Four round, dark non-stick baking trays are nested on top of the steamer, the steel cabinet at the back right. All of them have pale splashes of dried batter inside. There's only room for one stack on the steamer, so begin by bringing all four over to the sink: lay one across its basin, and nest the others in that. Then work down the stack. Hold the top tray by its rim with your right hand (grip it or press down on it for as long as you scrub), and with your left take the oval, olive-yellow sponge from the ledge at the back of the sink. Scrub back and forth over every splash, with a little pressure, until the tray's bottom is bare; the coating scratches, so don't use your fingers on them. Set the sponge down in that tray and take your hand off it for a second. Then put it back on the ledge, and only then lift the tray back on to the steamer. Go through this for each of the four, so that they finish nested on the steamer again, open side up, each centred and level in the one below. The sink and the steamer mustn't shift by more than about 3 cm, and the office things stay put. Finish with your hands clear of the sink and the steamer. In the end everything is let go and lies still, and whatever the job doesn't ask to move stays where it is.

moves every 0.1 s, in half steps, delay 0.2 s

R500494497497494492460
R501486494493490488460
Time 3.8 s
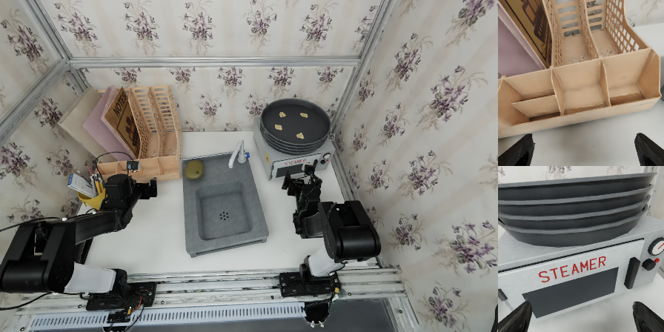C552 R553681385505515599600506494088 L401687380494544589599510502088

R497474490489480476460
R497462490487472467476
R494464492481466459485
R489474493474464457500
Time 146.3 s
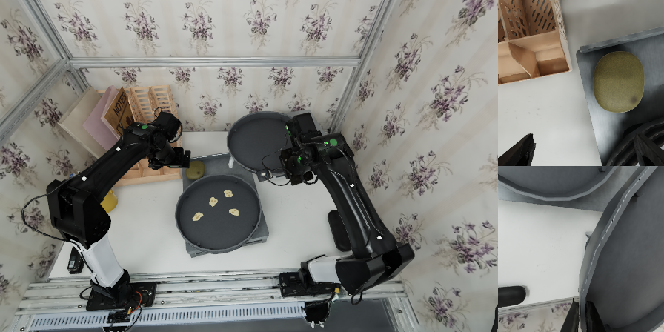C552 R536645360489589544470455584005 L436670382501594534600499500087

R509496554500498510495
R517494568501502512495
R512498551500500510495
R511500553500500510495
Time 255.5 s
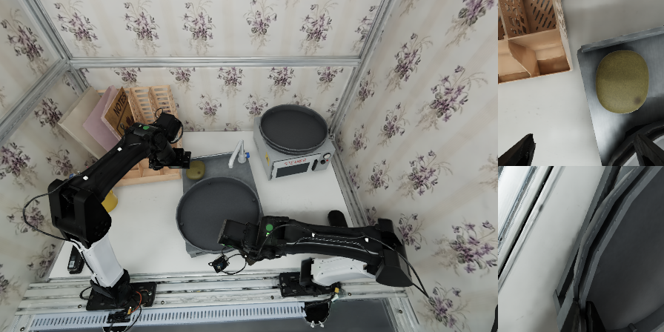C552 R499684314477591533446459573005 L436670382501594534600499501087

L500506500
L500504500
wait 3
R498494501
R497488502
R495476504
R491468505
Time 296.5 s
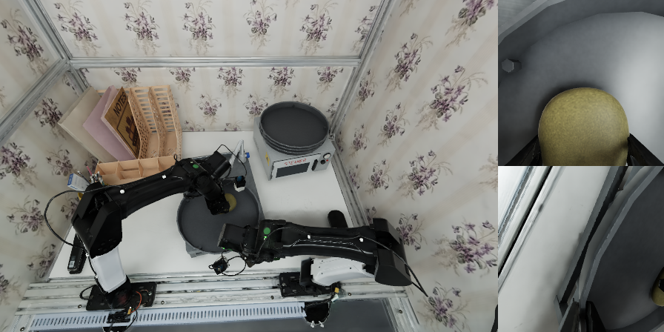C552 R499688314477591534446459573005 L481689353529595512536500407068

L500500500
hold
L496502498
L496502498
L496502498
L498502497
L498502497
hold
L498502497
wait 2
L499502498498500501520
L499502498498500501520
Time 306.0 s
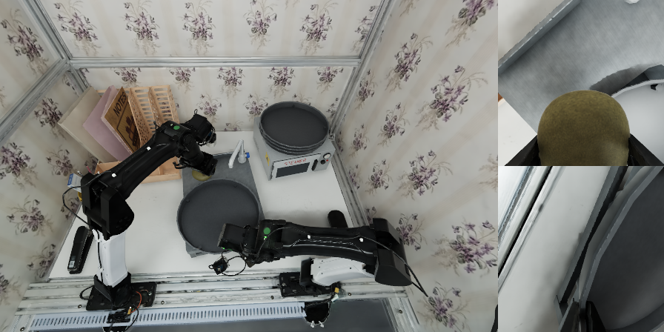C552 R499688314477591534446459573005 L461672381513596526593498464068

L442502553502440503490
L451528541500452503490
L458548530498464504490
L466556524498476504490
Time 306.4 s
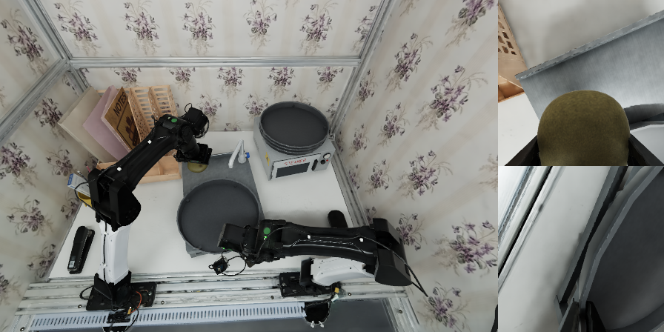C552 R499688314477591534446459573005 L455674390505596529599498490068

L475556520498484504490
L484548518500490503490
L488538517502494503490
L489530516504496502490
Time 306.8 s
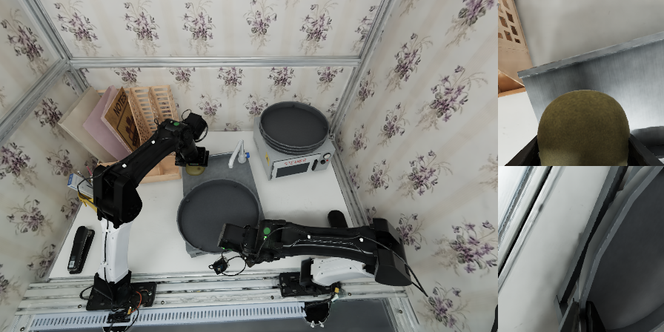C552 R499688314477591534446459573005 L452683391502597525600499498068

L488524514504496502490
L488516514504496502490
L488512514504496502490
L487512513504496502490
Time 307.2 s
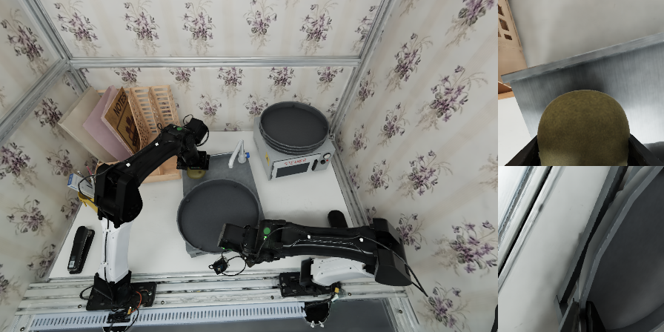C552 R499688314477591534446459573005 L452687391502597525600499499068

L486518511
L486518508
L487510510
L487504510
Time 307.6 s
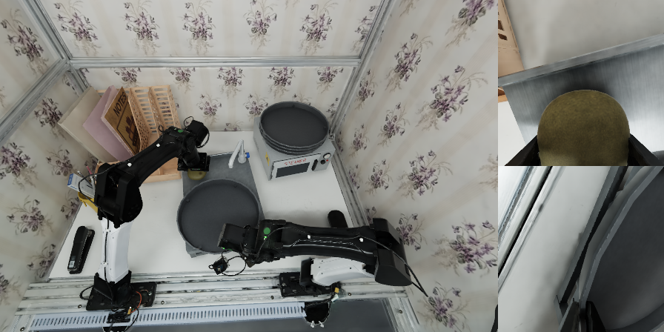C552 R499688314477591534446459573005 L452690391502597525600499499068

L487500510
L486500508
L485500507
L486500505
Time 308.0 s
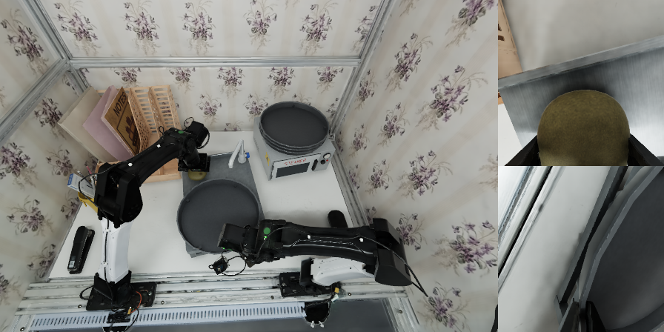C552 R499688314477591534446459573005 L452690392502596526600498499068

L488500504
L490500500
L494502499
L496502498
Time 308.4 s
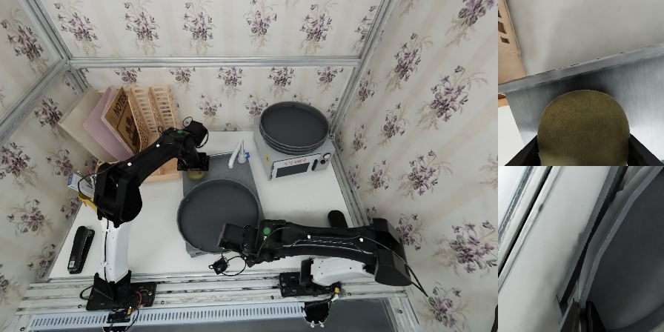C552 R499688314477591534446459573005 L451690393501596527600499500068

hold
hold
hold
L499500498498500501520
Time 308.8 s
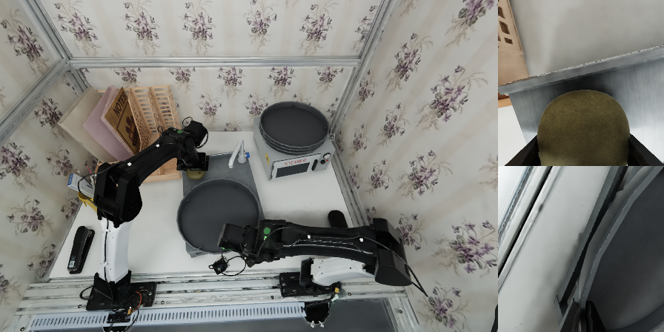C552 R499688314477591534446459573005 L451690393501596527600499500068

L499500498498500501520
L499500498498500501518
hold
L504500499
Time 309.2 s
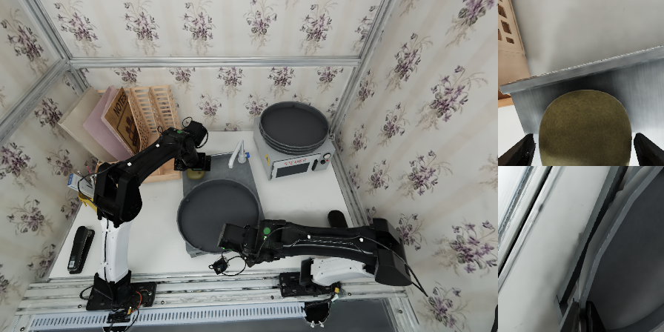C552 R499688314477591534446459573005 L450691393500596527600500501087

L504498499
L505474494
L505448486
L492408471503500498500
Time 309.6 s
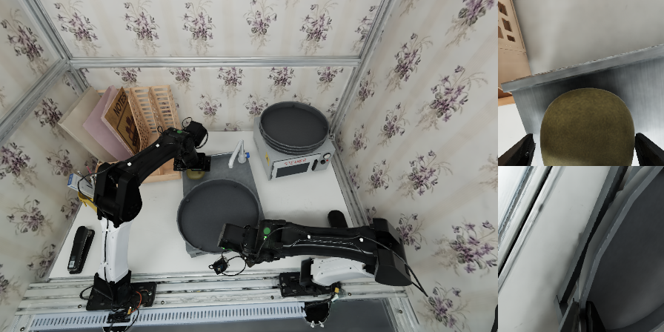C552 R499688314477591534446459573005 L450691392499597526600501501087

L483378455506502498500
L461380444509502498500
L446380443515502496500
L433396446518502496500
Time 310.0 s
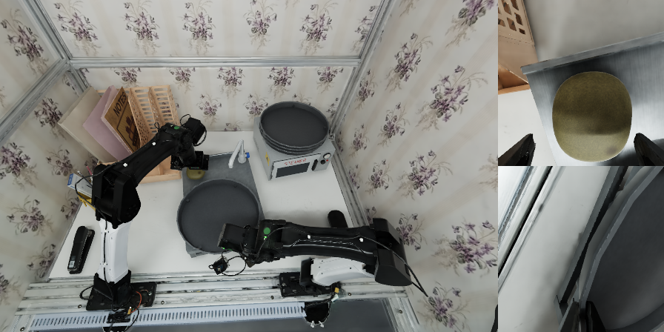C552 R499688314477591534446459573005 L448682388498597524600502501087

L444432457512502499500
L448450462510504500500
L448458462510506500500
L436454453513508500500
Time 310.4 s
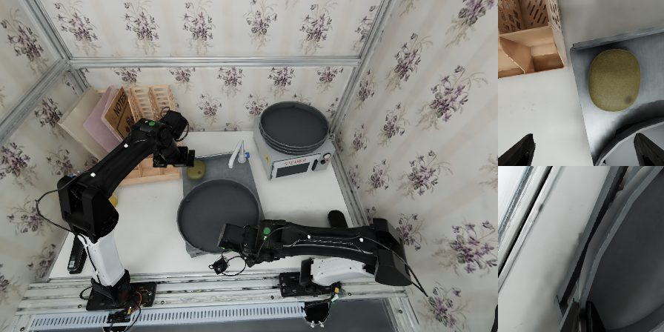C552 R499688314477591534446459573005 L438670381499595530600500504087

L450446468518508496500
L455438472521508494500
L455442472519510495500
L445448462518510496500
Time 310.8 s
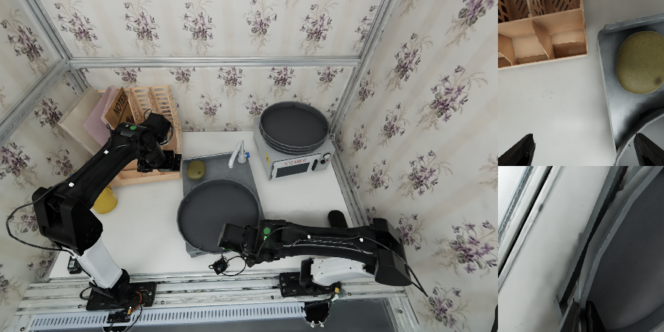C552 R499688314477591534446459573005 L426665374497595532600501505087

L458454469516510495500
L460450468518510496500
L457450468518512496500
L449452461516510495500
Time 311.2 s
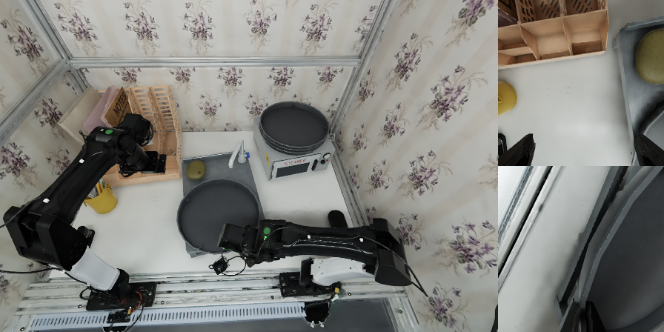C552 R499688314477591534446459573005 L417661369497593536600501505087

L460456468515510496500
L470460468515512496500
L479468470510514497500
L481474472510512497500
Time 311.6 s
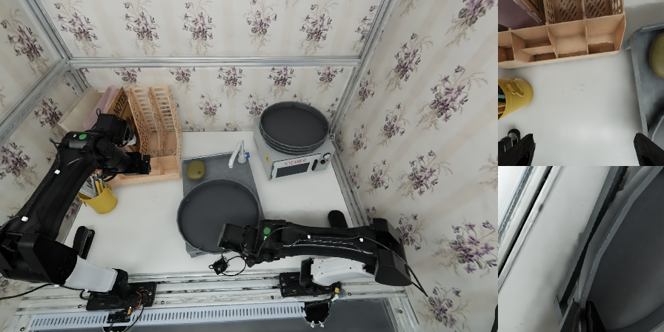C552 R499688314477591534446459573005 L408655365497591541600501506087

L484472477510512497500
L491474479510512497500
L494474482510512497500
L496476482509512495500
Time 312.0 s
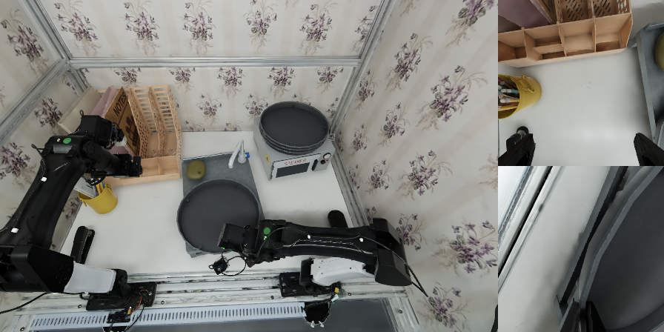C552 R499688314477591534446459573005 L403653362497591542600501505087

L498478484509510495500
L499478483509510495500
L501478484510510497500
L505480486509510498500
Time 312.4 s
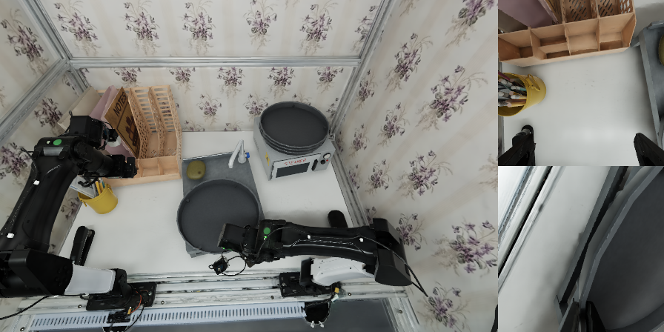C552 R499688314477591534446459573005 L400652360498590543600500505087

L507482489509510498500
L512484493508510497500
L511484494508508497500
L512484496508508497500
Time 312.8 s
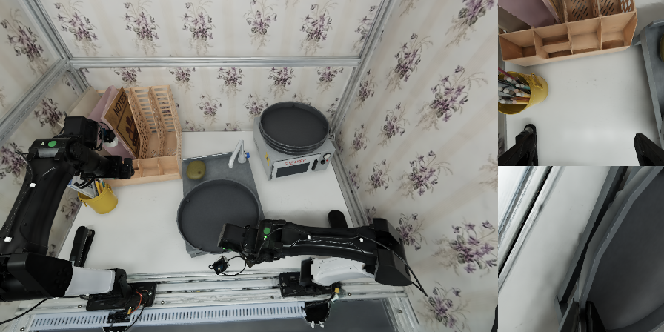C552 R499688314477591534446459573005 L399652359498590543600500504087

L512484496510508497500
L509484495509506498500
L506488498506504498500
L504494505
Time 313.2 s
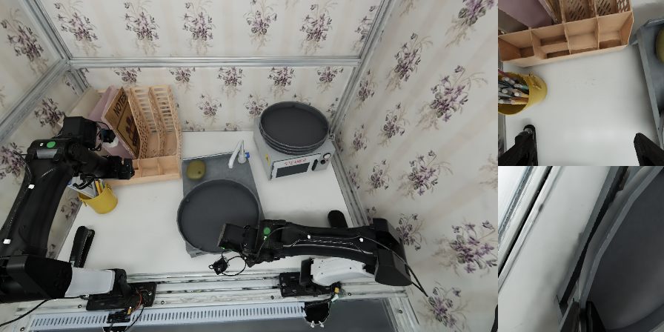C552 R499688314477591534446459573005 L400650358500589545600499501087

L501500507
L501500507
L498500507
L498500507
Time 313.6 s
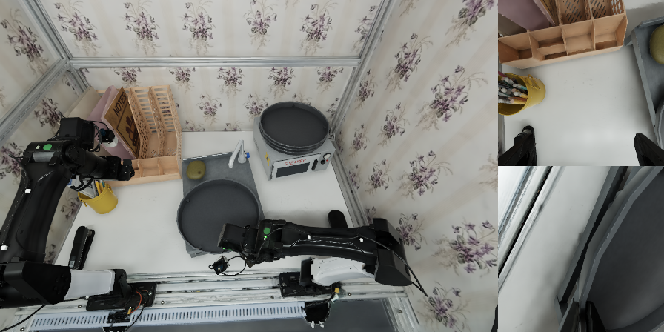C552 R499688314477591534446459573005 L401650358501589546600499500087

L499500506
L499500506
hold
hold
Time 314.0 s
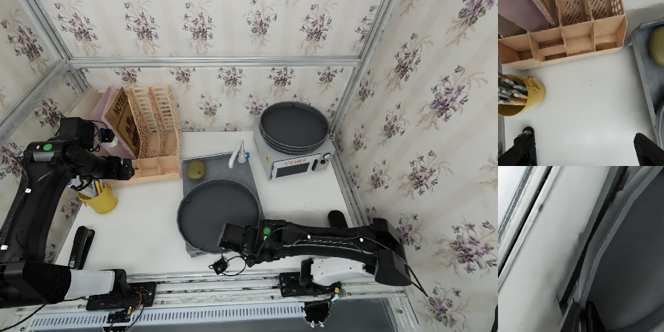C552 R499688314477591534446459573005 L401650358501589546600499500087

L498496501
L500496500
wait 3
R498490501
R496480501
R491464502502502499495
R485450504
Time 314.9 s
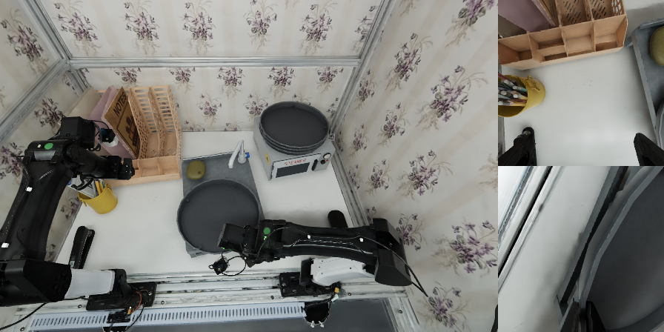C552 R499687314478591534445459573005 L401650359501589546600499500087

R482458506
R482470509505504506495
R485482509506504508495
R485486509505504509495
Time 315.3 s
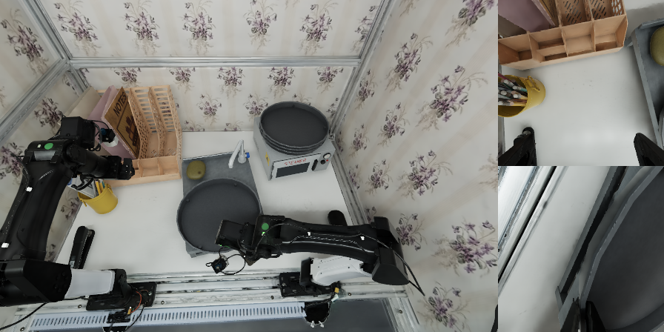C552 R500683314481593533444463574005 L401650359501589546600499500087

R480484510506502511495
R477484510506502511495
R477484510506502511495
R477484510506502511495
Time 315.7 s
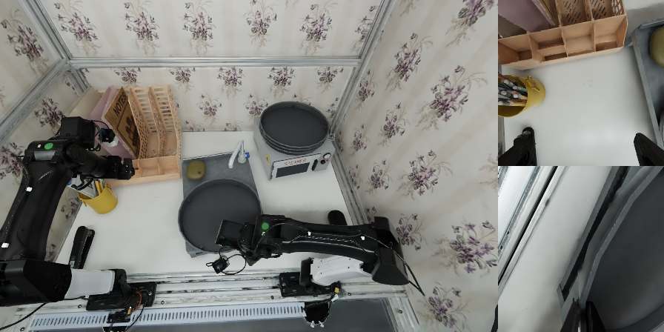C552 R500683313482593532444463574005 L401650359501589546600499500087

R482488509505502509496
R491492507504502505495
R496496505
hold
